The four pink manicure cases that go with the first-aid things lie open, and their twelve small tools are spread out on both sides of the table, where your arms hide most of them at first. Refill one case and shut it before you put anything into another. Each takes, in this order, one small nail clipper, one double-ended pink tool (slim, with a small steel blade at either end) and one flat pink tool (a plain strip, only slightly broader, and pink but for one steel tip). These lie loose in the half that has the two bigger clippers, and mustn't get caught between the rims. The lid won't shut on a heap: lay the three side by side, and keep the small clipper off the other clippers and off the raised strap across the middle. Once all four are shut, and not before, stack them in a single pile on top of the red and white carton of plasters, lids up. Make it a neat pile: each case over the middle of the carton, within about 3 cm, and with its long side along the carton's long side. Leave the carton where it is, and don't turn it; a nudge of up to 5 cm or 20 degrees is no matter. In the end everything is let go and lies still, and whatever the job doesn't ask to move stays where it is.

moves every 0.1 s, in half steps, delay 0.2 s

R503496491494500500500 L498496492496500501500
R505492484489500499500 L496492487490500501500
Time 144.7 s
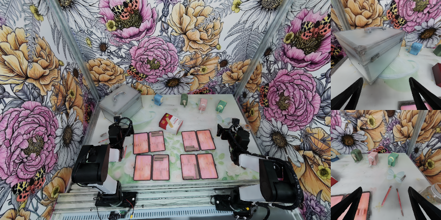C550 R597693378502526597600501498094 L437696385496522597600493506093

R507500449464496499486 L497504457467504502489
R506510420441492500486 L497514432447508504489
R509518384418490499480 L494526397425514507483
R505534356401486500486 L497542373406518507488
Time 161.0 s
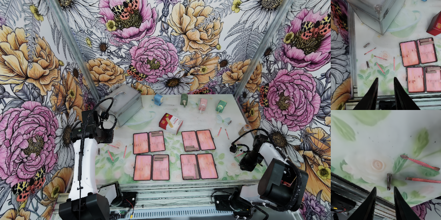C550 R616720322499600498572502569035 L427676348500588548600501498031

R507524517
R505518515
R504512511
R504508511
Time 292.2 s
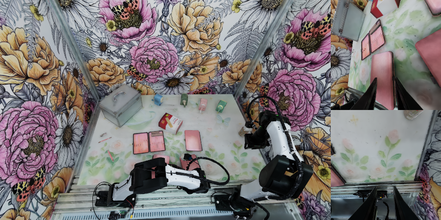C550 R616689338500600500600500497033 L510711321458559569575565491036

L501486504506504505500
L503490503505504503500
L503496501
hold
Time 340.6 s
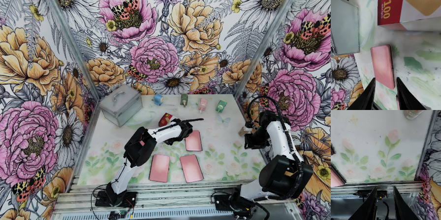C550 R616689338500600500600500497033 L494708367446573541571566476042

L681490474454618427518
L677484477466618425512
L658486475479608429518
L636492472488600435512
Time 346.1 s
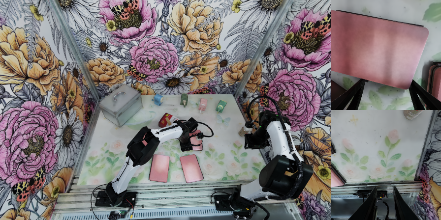C550 R616689338500600500600500497033 L539723361527595513517509402086

L506500494501502497486
L506500494
L506500494
L506500494
L506500494
L506500494
L506500494
L506500494
L506484494
L506468494
L491432486495496504490
L478394478490490509490
L472354505497466503490
L466332538506440498490
L451354558510420493490
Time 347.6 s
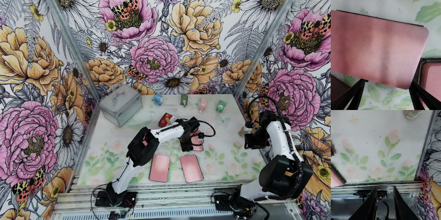C550 R616689338500600500600500497033 L539718359523597511518507402086

L436378569512410490490
L414418567508404493490
L406442568505400496490
L412450566507402496490
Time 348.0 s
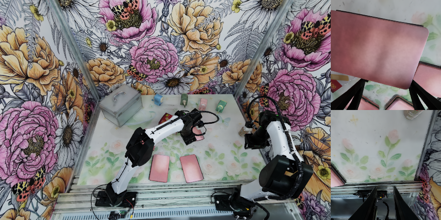C550 R616689338500600500600500497033 L535704365519596520549509413086

L417450562509404495490
L443448577517414486490
L465450593522424478490
L477476587521446481490
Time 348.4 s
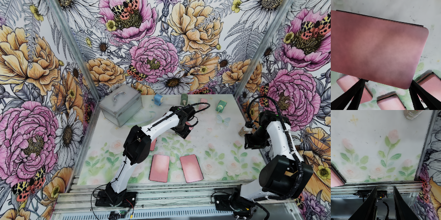C550 R616689338500600500600500497033 L523702373506596526582510444086

L486504576517464486490
L484532549511478494490
L483548526504488501490
L473550508500492506490
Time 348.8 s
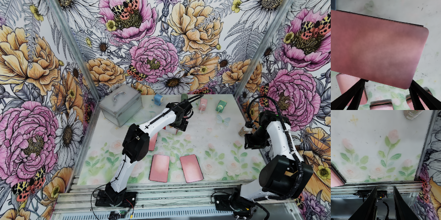C550 R616689338500600500600500497033 L520701382506594533594506467086

L469542501498494507490
L475528508502494506490
L480518515503494503490
L485502519506494500490
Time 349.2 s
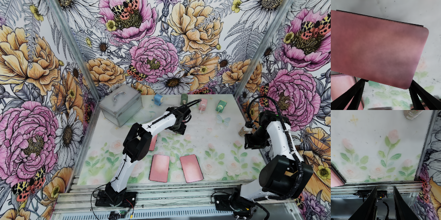C550 R616689338500600500600500497033 L518711380502596530595507469086

L485502517504496501490
L484500516
L483498514
L485498513
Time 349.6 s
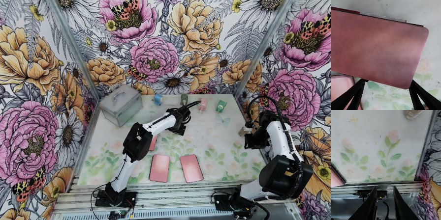C550 R616689338500600500600500497033 L518713381502595531595508469086

L483498514
L485498511
L486498509
L487498504
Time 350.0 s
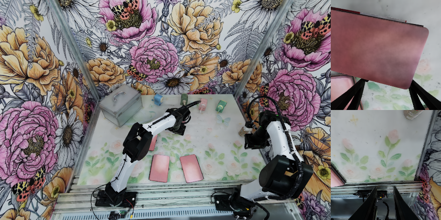C550 R616689338500600500600500497033 L517713381502595531595508470085

L492498501
L495496497
L495496497
L495496497
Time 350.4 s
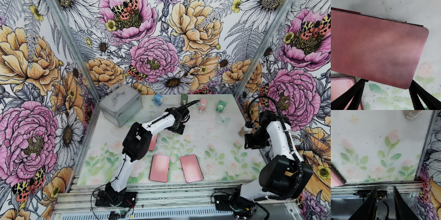C550 R616689338500600500600500497033 L516713383502595532595508471085

L497496497
L497496497
L497496499
L499496498
L499496498
hold
L499496498
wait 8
L502496499
R485504500501492502500 L503496501500500500514
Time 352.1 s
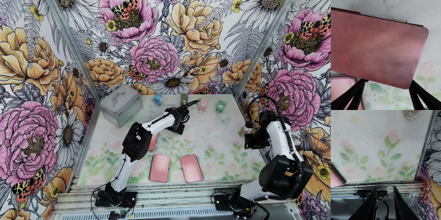C550 R616689338500600500600500497033 L516713382501595532595509471085

R470506499501486502500 L503498501500500500509
R427514502503468510507 L501482497501500497507
R388518504507450515507 L503466497
R349520514513434521512 L482440483500500494500
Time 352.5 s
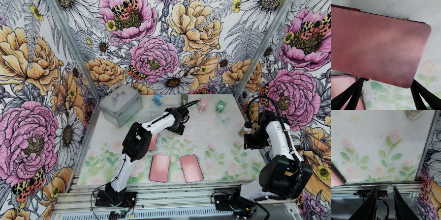C550 R614690337499600499600501500034 L515713382500595530595510471093

R328520521519426526508 L461422468496502493500
R320524521521422527513 L413432444486502496489
R321524517521422527509 L372460421477504499489
R323526512521422527513 L349486409469502501485
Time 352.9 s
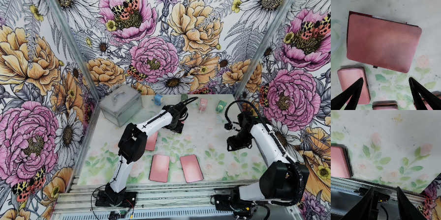C550 R591693338492600500593507535049 L511703379502595531596508472090

R323526510521422527508 L349494414469502501490
R323534506519422527512 L358492421473504500486
R323540504519422526508 L362492422475506500491
R325546499518422524513 L363492424476506497486
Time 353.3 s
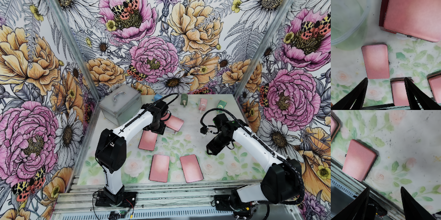C550 R564697338481598503569511572065 L484696367499598521597506476072

R327546496518422524509 L363494426476506497490
R334548492517426522512 L362496428476504497486
R339544490515430522508 L364498428477506499491
R359532492513442521509 L366502434479502498487
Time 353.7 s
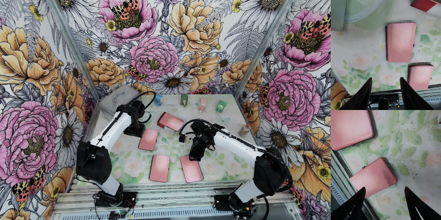C550 R539706335474597498534511594081 L457691357498599513598504481054

R378524493510454518505 L367502439480498498491
R414516494506470513505 L384504453486494494489
R439512494501480510500 L401506464488490495493
R463504497501488508500 L435506481494492494494
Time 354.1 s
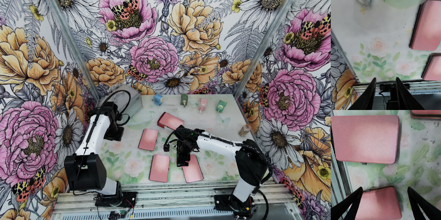C550 R522713332471596494507508599091 L434689349496600506599505489040

R473498500499492509500 L460504494496494495500
R477496499499492509500 L485504505
R477496499499494509500 L499506509498504494500
R479496498499494509500 L505508509498506494500
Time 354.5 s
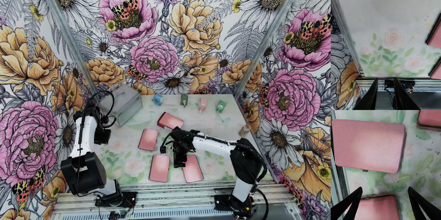C550 R517715332471595493501507600093 L419688343496600502600504500031

R479496498498494507500 L505510509498504494500
R483498499500494506500 L505510509498504494500
R487498498 L505510509498504494500
R495500497 L505510509498502494500
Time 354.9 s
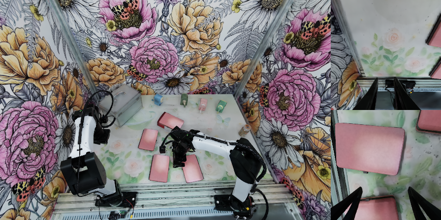C550 R516715332470595493500507600093 L418688343496600502600504499031

L505508509
L502504508
L502500506
L499500504
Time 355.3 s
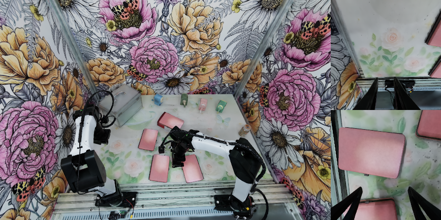C550 R514715332467594492498507600093 L419689344498600501600502498031

hold
hold
hold
hold
hold
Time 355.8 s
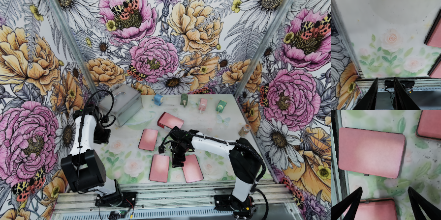C550 R514715332467594492498507600093 L419689344498600501600502498031

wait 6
R498514494
R493528492
R493538490499498498500
R492540494
R494534502
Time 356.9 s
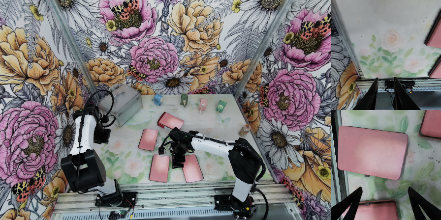C550 R514716331467594492497507600093 L419689345498600502600502498031

R495526504
R497516505
R499510503
R499508503
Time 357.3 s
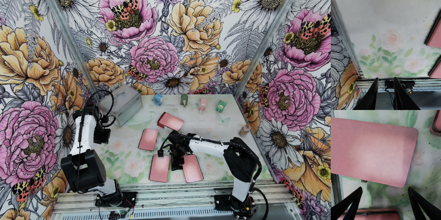C550 R513721330468594491495508600093 L419689345498600502600502498031

R501506502
R501506502
R503506501
R503506501
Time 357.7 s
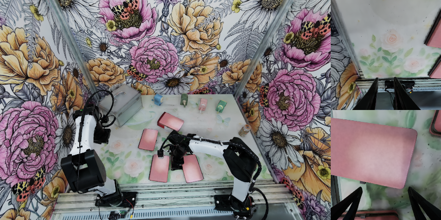C550 R513722330467594492495507600093 L419689345498600502600502498031

R502504499
hold
hold
hold
